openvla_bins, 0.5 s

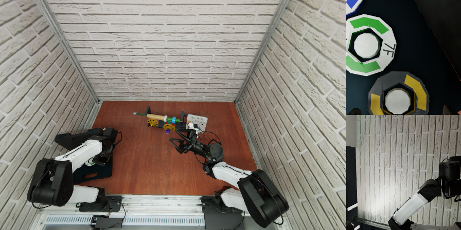R 9 97 675, -89 -46 0, -29 56 77, 93. L -408 239 858, -44 43 78, 28 -77 58, 76. Camera 881, 0 -63 -78

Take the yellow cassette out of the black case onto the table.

128 128 128 128 128 128 255 124 132 137 128 129 128 211
